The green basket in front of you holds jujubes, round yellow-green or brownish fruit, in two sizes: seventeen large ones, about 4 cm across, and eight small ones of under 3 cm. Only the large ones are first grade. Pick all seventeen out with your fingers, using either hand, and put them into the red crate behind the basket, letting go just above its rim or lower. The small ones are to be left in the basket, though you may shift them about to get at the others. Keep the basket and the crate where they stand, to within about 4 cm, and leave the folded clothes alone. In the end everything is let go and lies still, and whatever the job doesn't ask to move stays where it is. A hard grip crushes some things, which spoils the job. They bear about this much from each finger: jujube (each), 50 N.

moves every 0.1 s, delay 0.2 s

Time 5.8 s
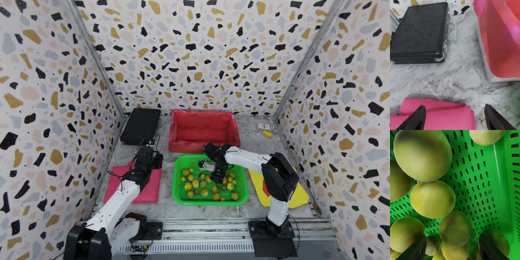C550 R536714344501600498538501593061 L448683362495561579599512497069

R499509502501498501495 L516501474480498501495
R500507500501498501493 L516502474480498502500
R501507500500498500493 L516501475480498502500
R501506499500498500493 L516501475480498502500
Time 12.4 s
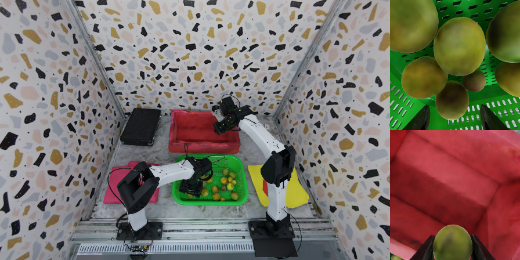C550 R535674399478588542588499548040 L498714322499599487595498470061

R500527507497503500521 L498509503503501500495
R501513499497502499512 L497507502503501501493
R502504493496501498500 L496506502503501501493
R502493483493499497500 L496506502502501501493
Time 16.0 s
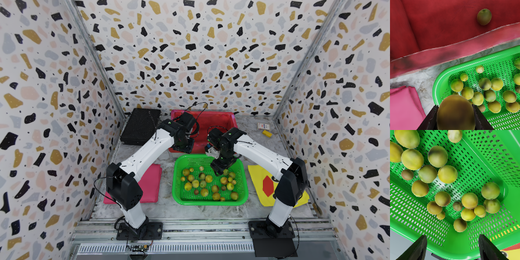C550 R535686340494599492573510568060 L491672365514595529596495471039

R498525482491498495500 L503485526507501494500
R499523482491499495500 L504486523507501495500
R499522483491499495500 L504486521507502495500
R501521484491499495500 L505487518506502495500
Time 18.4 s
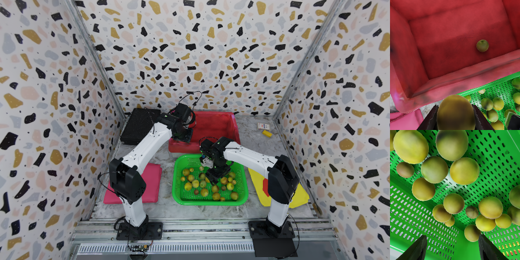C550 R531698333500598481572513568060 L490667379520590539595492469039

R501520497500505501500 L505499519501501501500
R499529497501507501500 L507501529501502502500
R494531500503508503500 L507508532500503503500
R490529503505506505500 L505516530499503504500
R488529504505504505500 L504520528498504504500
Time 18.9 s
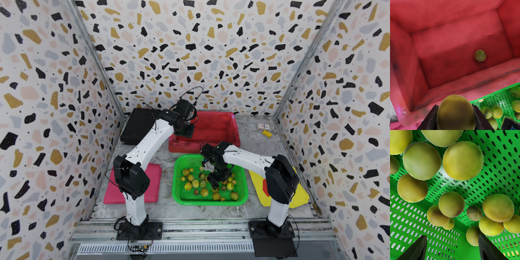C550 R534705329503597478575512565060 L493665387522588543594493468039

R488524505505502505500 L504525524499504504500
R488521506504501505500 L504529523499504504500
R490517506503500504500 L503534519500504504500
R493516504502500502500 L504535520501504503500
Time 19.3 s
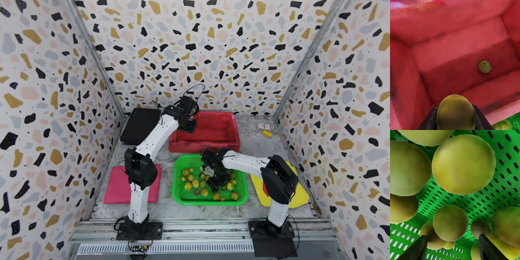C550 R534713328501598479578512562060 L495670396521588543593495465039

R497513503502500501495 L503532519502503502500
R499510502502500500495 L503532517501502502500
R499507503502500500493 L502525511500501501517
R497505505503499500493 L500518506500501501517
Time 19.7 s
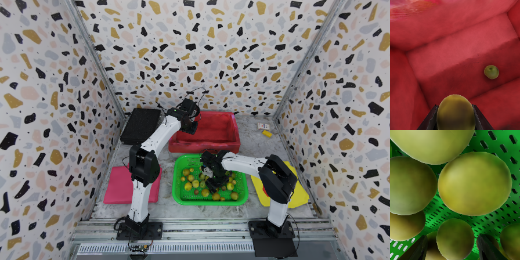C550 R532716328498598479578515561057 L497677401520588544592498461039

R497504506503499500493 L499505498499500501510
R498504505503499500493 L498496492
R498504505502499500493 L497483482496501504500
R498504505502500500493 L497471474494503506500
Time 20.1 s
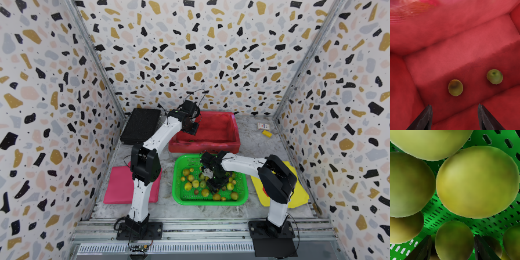C550 R532717327498598479578515561048 L497680403521587545592499460055

R498503505502500500493 L495470476494503506500
R498493506502500501493 L492481466492504508500
R498484508502500501495 L486499456487504511500
R498469511503500501495 L481507450486505513500
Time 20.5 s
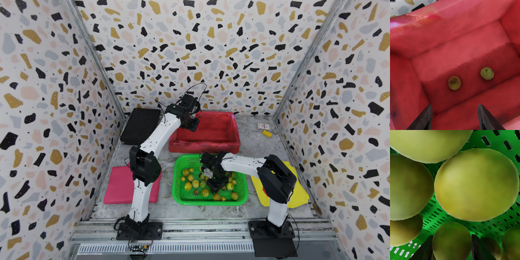C550 R532717328498598479578514561042 L497668401522586545591499458055

R499456512504501501506 L479501449488505512500
R501456509503501501500 L480496457491504510500
R505451508505502502500 L481496462493504509500
R508447510507503503500 L482502464493504509500
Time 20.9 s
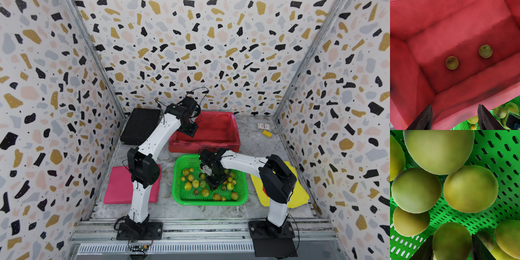C550 R530711331498598483577513562042 L494669388516593533588502453055

R508442514510504505500 L482507462492504510500
R507452512509504504500 L486505470494503508500
R508454514509505504500 L488505471494503508500
R509454516510506504500 L488506469494503508500
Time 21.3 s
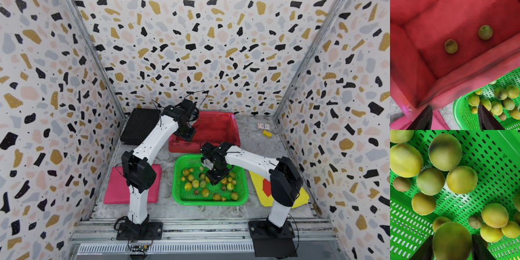C550 R530700334494599489578511562042 L491669381512595528586504450055

R510449521512507506500 L488509464493504509500
R509455517511505506500 L489506470494503508500
R510455520512505506500 L491507470494503509500
R511457524513506505500 L492510468494504509500
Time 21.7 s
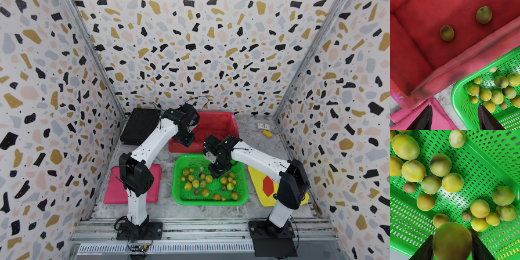C550 R531690339491600498580509559042 L490671374509597524584505446055

R510459527513506506500 L491513464493504510500
R511459532515506507500 L493516460492504511500
R512459535515505507500 L495517459492505512500
R512462541516505507500 L498522456491505513500
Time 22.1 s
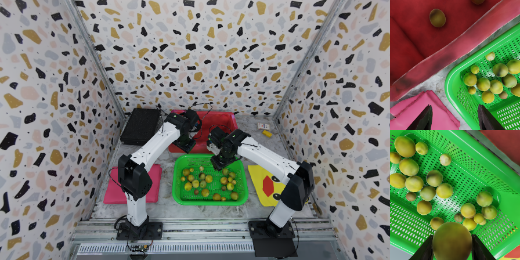C550 R533682346487599508583506555042 L490675367504598518581507442055

R512464545518505508500 L499524455490504513500
R511470545517504507500 L500525457490503513500
R509473544517503507500 L500524459491502512500
R506473543516502507500 L500524461492502512500
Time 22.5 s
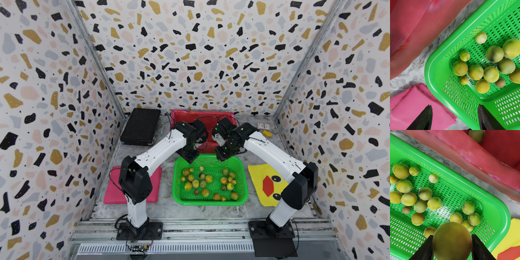C550 R537676357484597519587504550042 L494682355497599510575509434055

R505476540515502507500 L499524463493501512500
R502480531512501505500 L496517474495500510500
R501483527510500504500 L495516478495499509500
R500483525509500504500 L494516480496499509500
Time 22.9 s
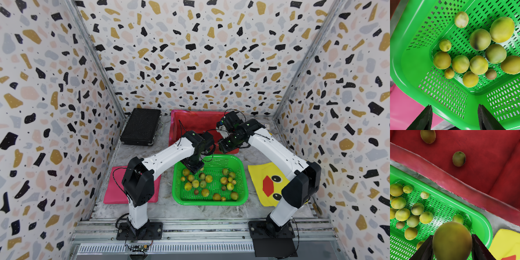C550 R540672367481594529588503547042 L498688345490599504570510429055

R501483523509500504500 L493517480495499509500
R502483521508501504500 L494517481495499509500
R501483518507500504500 L494516483496499509500
R500483517507500504500 L493516484496499509500
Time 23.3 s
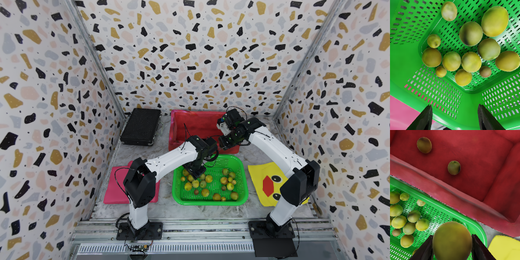C550 R541671371480592533588503547042 L500691340488599503569510428055

R500484515507500504500 L491515485496499509500
R499485513507500504500 L491514486496498508500
R498485513506500503500 L491514487496498508500
R499485513506500503500 L491514486497498507500
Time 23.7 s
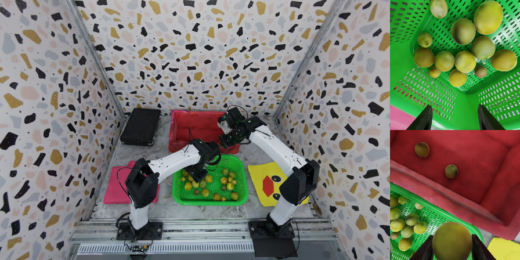C550 R541671374480592535589502546042 L501693338487599502568510427055

R499485513506500503500 L491513486497498507500
R500486511506500503500 L490511487497498507500
R500485510506500503500 L490508490497498507500
R500485510505500503500 L489507492497498507500
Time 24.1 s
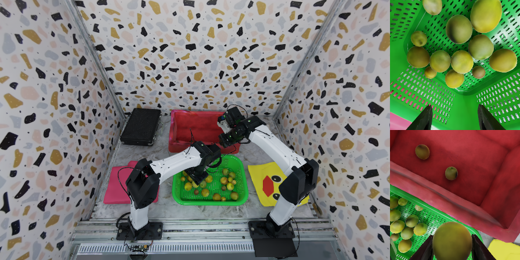C550 R541671374480591535589502546042 L502696336486599501568511427055

R500485510505500503500 L489506492497498507500
R500487509505500503500 L489506492497498507500
R499493505503500502500 L489506491497498507500
R499497501 L489506492497499506500
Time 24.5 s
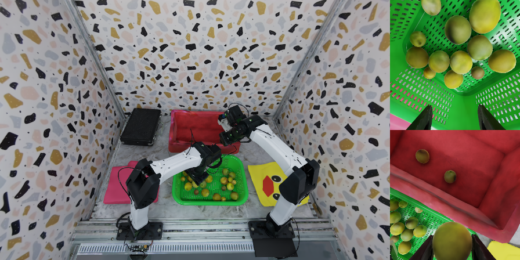C550 R541668377478590538589502546042 L502696336486599501568511428055

R499497500 L490505493497500506500
R500498499 L492502496498500504500
R500498499 L496500499
R500498499 L498499500
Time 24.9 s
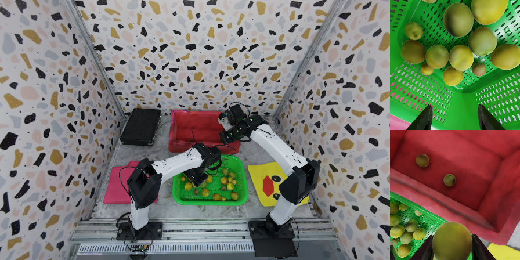C550 R541668377478589539589502546042 L500697334482598498569512428055

R500498499
R500498499
R500498499
hold
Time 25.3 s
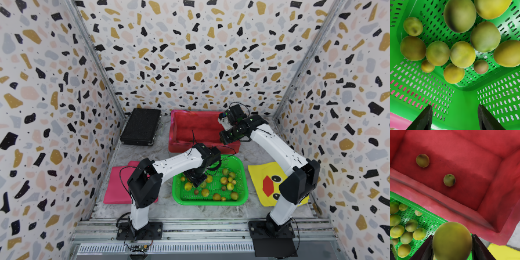C550 R541668377478589539589502546042 L499697333480598498568513428055

R500498499
hold
R500498499
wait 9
R501501511501499499500 L499510502501497500500
R502501523 L497520503501494500500
R503501535502497498500 L495531502500493500500
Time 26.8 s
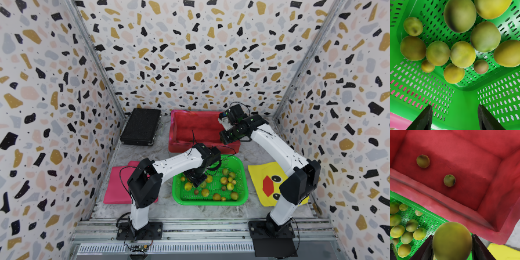C550 R541667377478589540589502546042 L499697333480598498568513428055

R504509542501496496500 L493538502500491500500
R505522540499495494500 L495538503501493499500
R504527537498494493500 L497536503502495498500
R503531534498493493500 L500530503502496497500
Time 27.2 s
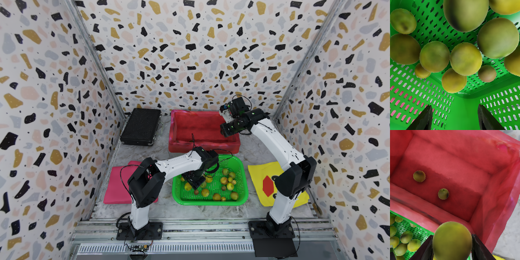C550 R542663390477586546588498547042 L496707333478597496572513431055

R502533534499493494500 L500526504502497497500
R502539531500494494500 L501520504501497498500
R501542530501494495500 L500517503501498498500
R500540527501495496500 L500512502
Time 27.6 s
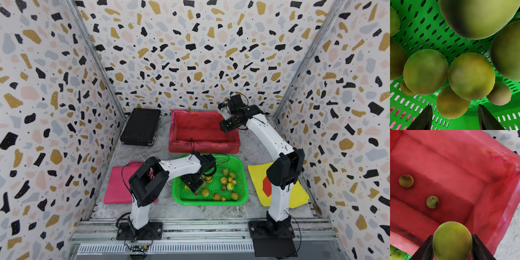C550 R543669398480587545586494551042 L495714333479598497572513432055

R501541524501496496500 L499509500
R501536517499497496519 L499506500500498499495
R501529511498498497520 L499505500500498500495
R499516502497498497512 L498505499499498500493
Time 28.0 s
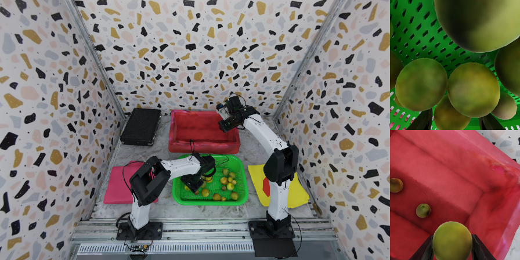C550 R544675405480586547584490554045 L495716333480598498573513433054

R498507495497498497500 L497505499499498500493
R497496485495495496500 L497505499499498500493
R497485477494491494500 L499504499499499500493
R498486479495491495500 L501502499500499500493
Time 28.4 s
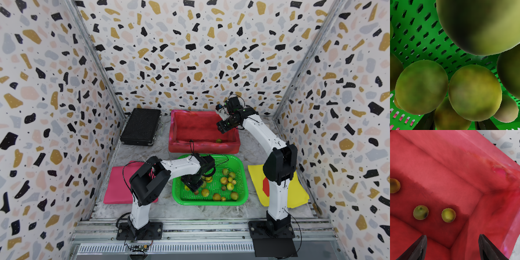C550 R544676406480586547583489555060 L495717334480598497573513433044

R500491469494488494500 L503491499500499500493
R505498459492486492500 L505482500500500500495
R508501453491485492500 L508468500500500500495
R509503453491484492500 L510456501500500499506
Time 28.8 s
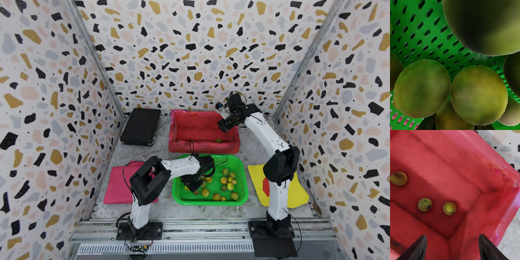C550 R544669401480587545578486561060 L495717334480598497574513434041

R507507460492485493500 L507456500
R506511464491485494500 L504452498
R506514466491486494500 L501449498500500500500
R507514465491485494500 L501444499
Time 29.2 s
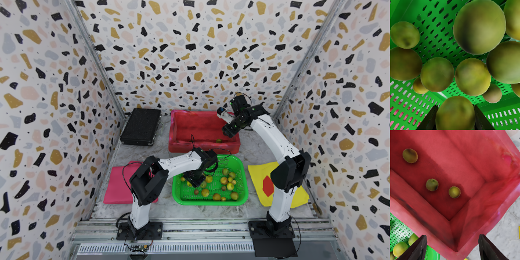C550 R548666389480590539568484572060 L498707336481598498575513435041

R505512471493488495500 L499455497
R505510471493488495500 L495454499503499497500
R506511470493488495500 L493453502505498495500
R507514466491486494500 L494444507508497493500
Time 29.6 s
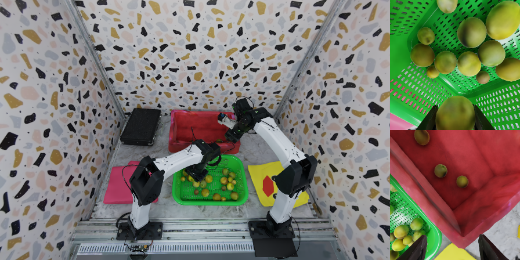C550 R550667382480592534560484579060 L500696338482598499576513436041

R505513470492489495500 L497450508508497493500
R503514468492487495500 L494454515509496492500
R502517463491485494500 L490459520509495492500
R500518463491485494500 L491461522509496492500
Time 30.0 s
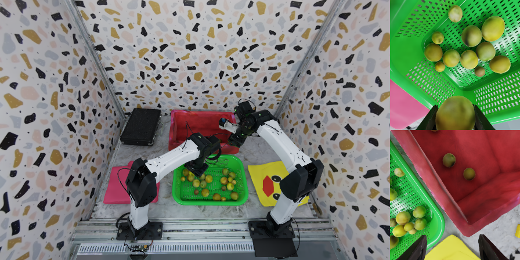C550 R552667375482594530550483585060 L501684341489599504579511439041

R496521459490483493500 L492461529511496491500
R492525457490481492500 L493463532513497490500
R486530456489480491500 L493468538514497489500
R482532459490479490500 L493471543515497488500
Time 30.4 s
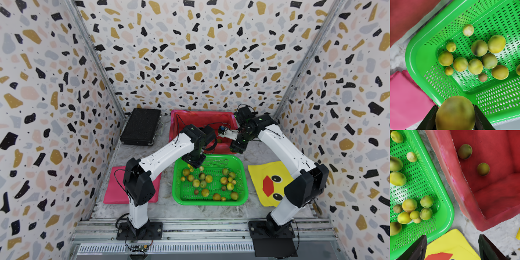C550 R552670366483596524538484591060 L499678349495599509584509446041

R479533466490480490500 L496473547516497487500
R478535470491481489500 L499473549517498486500
R476536476491482489500 L502475550517498486500
R474542479490482488500 L503478551517499486500
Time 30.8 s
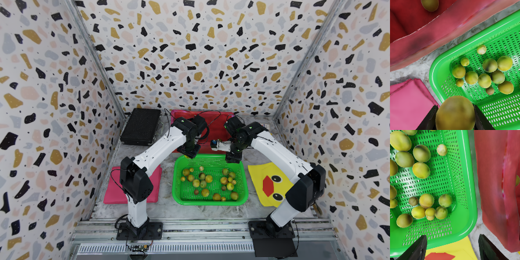C550 R544676355485598515517488598060 L494674361501598518588507454041

R475545481489484488500 L504480552517499487500
R477541483491485489500 L505483550516499488500
R486530488493490491500 L508484538513501491500
R488525490494492492500 L508483534512501492500
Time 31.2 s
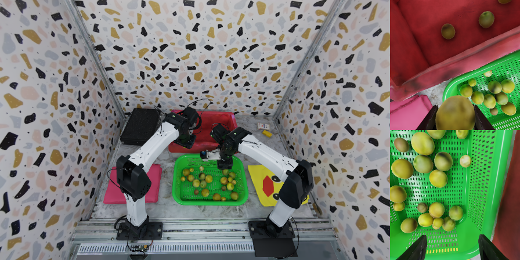C550 R534685349490599507498493600060 L491672374509595529592503460041

R489523491495493493500 L508482531511502492500
R490522492495493493500 L506482529511501493500
R491522491495493493500 L505483527510501494500
R492520492495494494500 L506483524509502495500
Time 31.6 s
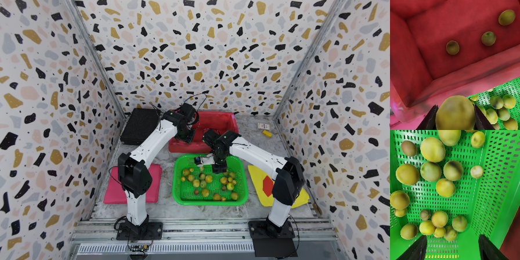C550 R529690347494600504490495599060 L491671382513593535593501463041

R494519493495495494500 L507483522509502495500
R495518493496496494500 L505484520509502495500
R496517493496497494500 L505484518508502495500
R496517493496498495500 L505484519508502496500
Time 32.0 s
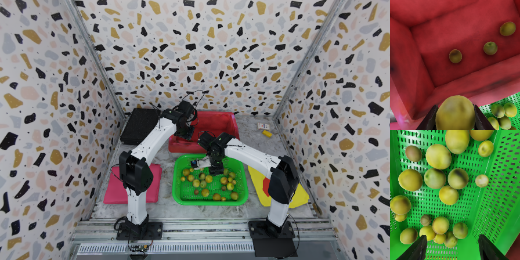C550 R525693345495600503485497599060 L491671387515591538593499464041

R496518493496498495500 L505485519508502496500
R497518493496499495500 L505485518508502496500
R499517493496499495500 L505484515508502496500
R501516494495500495500 L506483513508503497500
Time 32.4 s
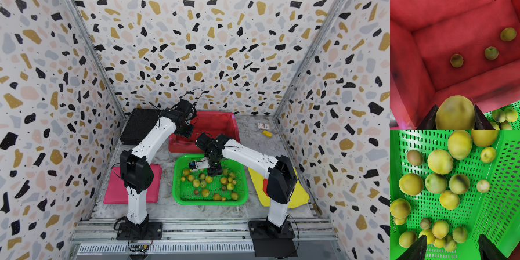C550 R523694345495600503483496598060 L490671390516591539594498465041

R503515494495500494500 L506483511507503497500
R503515494495500494500 L506484510507503497500
R503515494495500494500 L506485510507503497500
R504514494495500494500 L505485509507502498500
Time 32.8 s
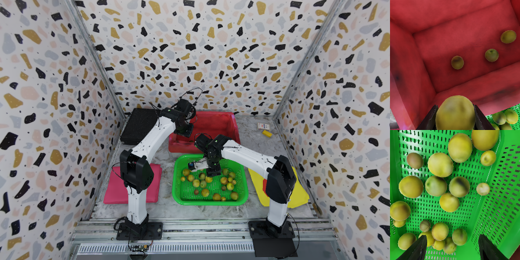C550 R522694345495600503482496598060 L490671391517590540594498465041

R504512494496500495500 L504486508506502498500
R504506494497500496500 L503489506505501498500
R504502496 L502493503503501499500
R503501497 L501497501
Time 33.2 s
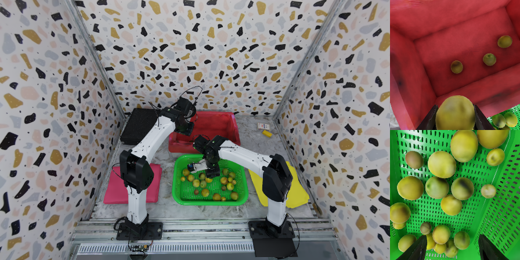C550 R523698344498600500482500598060 L491668393519588544593498463041

R502501499 L500498499
L500498499
L499498499
L499498499
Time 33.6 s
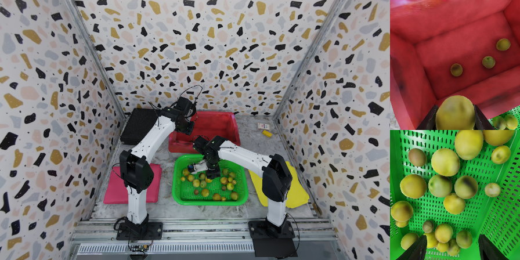C550 R523698343500600499482501598060 L492668393520587544593498463041

L500498499
L500498499
L499498499
L499498499
L499498499
L499498499
L500498499
L500498499
L500498499
L500498499
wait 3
R500510501 L497499508500501501500
R500520502 L495499516500503503500
R500532501 L493505526501506505500
R500539501 L493522531499508508500
R499538502 L494543527495510510500
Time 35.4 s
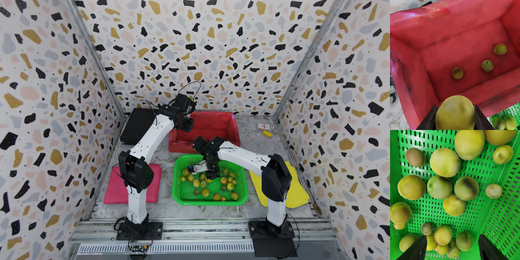C550 R523700343500600499482501598060 L491661396521585549592499462041

R497534504502500502500 L496551523495511511500
R496527505502500503500 L497550518496511510500
R496523505502500503500 L499547516499511509500
R497518504502500503500 L500546516499510507500
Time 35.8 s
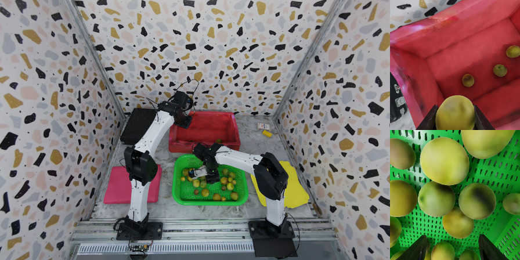C550 R524713342502600497482503598060 L488668404518586547589506454041

R498515503 L500545515499508507500
R499510502501500501495 L501534514499505505520
R500507502501500501495 L502528510499503503520
R501505501500500501493 L501524506498502503512
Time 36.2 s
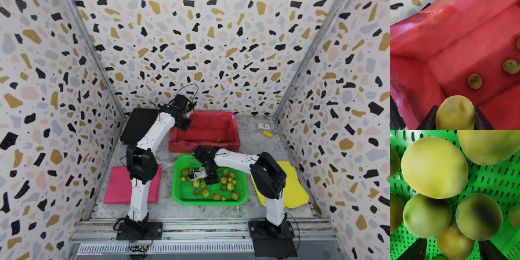C550 R523717343501600499482501598059 L488674407518587546585511448044

R502505500500500500493 L501521502497501502500
R502504500500500500493 L501515497496502503500
R502504499500500500493 L502509492496503503500
R502504499500500500493 L501498482494508505500
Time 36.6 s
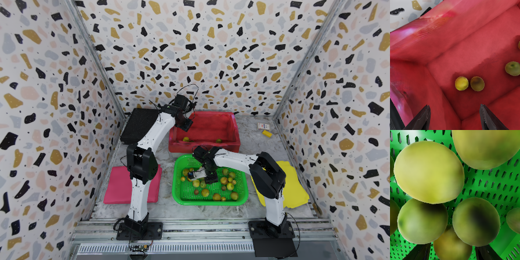C550 R523718343500600500482500598049 L488674408518586548584512446060

R502503500500500500493 L499487473494512507500
R500501501500500500493 L499487477495511506500
R500491500500500500493 L495493469494514506500
R500482500500500500495 L491498461493517507500
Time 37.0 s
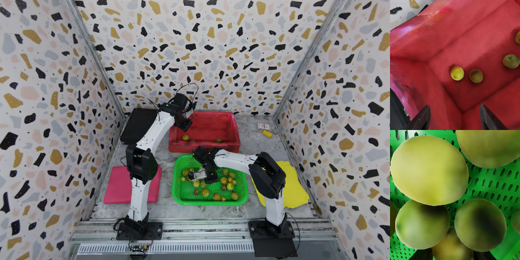C550 R523719343500600499482501598042 L487671405517588545580514442060

R500467500500502501495 L488502456492519508500
R499453501501504502506 L486504456493520508500
R498451501502505503500 L489508466493517507500
R501445502504510505500 L487513469493516507500
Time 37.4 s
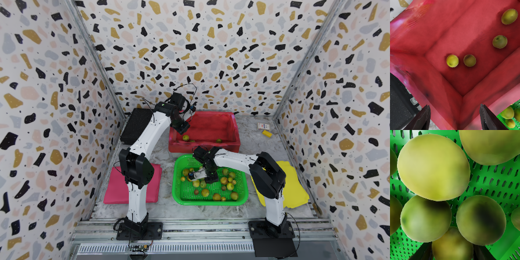C550 R523715343501600498482502598041 L485665393519590539568517429060

R504442503505514507500 L486515469492517507500
R505447503505515507500 L487517469492516507500
R507445507506519508500 L486514466492518507500
R510445510506521509500 L485514463492520507500
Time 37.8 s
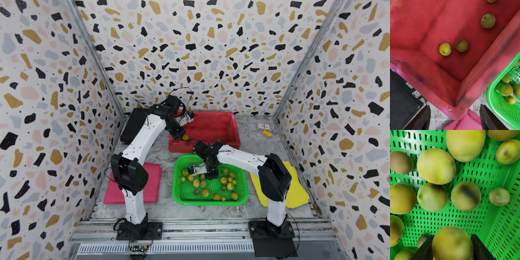C550 R523703344497600502492497600041 L480666384518593533556518419060

R509454509505518508500 L487514469492517506500
R511453512506519509500 L488516466492519507500
R512451514507521509500 L490519461491521508500
R509459511506517508500 L493519467491517507500
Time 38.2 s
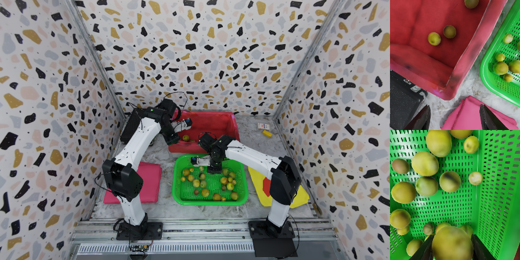C550 R526693347492599507508494599041 L476666377518594528543518412060

R512457515508518509500 L496520465491518507500
R516457517508520510500 L499524463492520507500
R522455524509524511500 L505533457490523509500
R524454529511526512500 L512534458491524509500
